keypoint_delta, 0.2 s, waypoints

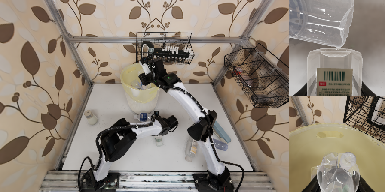R -8 506 582, -47 48 74, 82 -6 56, 49. L 80 778 341, -6 91 41, 99 1 12, 53. Camera 802, 0 77 63, 100 0 0

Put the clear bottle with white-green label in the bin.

R497518503517515500493514486 L498491502476501493526502499
